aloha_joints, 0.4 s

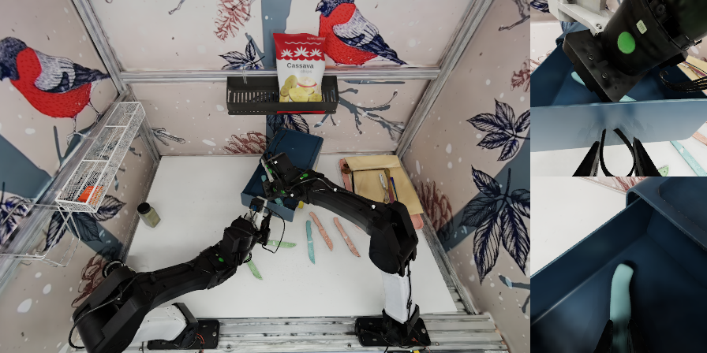R joints 44 117 101 -33 10 13, 424 45 173, 58 32 -75, 44 -90 -4, 16. L joints -46 72 28 28 -17 -5, 303 64 187, 85 -45 -28, -47 -88 0, 28. Camera -125 66 884, 64 0 -77, -1 -100 0
[-0.796, 1.251, 0.493, 0.481, -0.294, -0.086, 0.29, 0.759, 2.037, 1.765, -0.578, 0.172, 0.226, 0.16]

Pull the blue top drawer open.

[-0.796, 1.251, 0.493, 0.481, -0.294, -0.086, 0.13, 0.747, 2.007, 1.730, -0.562, 0.149, 0.216, 0.35]
